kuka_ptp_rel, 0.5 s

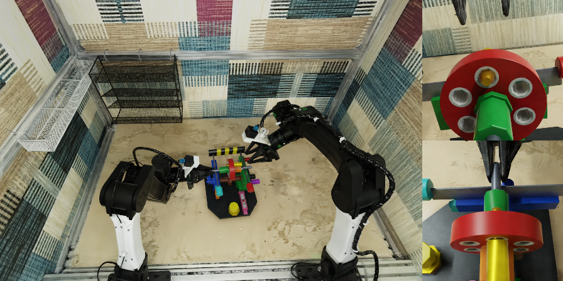R joints 17 108 101 -71 -48 -72, 343 -76 212, -9 76 -65, 100 7 -5, 38. L joints -13 114 40 75 73 7, 331 63 144, 7 -100 0, -99 -7 -14, 10. Camera -147 70 872, 65 -2 -76, -4 -100 -1

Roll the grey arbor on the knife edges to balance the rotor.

R: GRIP(39.2)
L: PTP_REL {A1 0.05, A2 -0.18, A3 0.14, A4 -0.78, A5 0.06, A6 -18.58}
L: GRIP(0.0)
